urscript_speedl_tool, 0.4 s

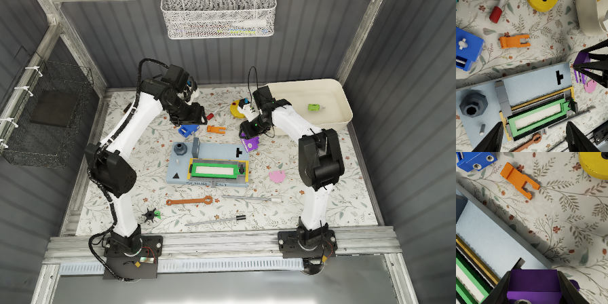R 48 857 583, -44 87 21, 80 28 54, 47. L -130 745 561, 39 90 20, 91 -33 -26, 60. Camera 959, -2 86 50, 100 3 0

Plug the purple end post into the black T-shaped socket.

speedl(in_tool([0.108, -0.114, 0.022, 0.70, 0.36, 0.93]), a=5) # right
rq_move(250) # right
speedl(in_tool([0.000, 0.000, 0.000, 0.00, 0.00, 0.01]), a=5) # left
rq_move(90) # left
